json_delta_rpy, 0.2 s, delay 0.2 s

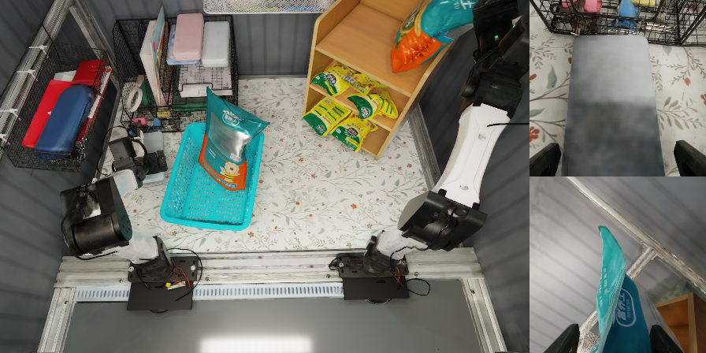R 417 -480 532, 97 -22 11, -5 -61 -79, 54. L 354 390 51, 69 9 -72, 14 -99 1, 89. Camera -186 -5 936, 46 1 -89, -2 -100 -2

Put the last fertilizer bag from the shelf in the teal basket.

{"right": {"position": {"x": -0.2, "y": -0.5, "z": 0.0}, "rotation": {"roll": 0.1, "pitch": 0.2, "yaw": 0.0}, "grip": 0.00}, "left": {"grip": 1.00}}
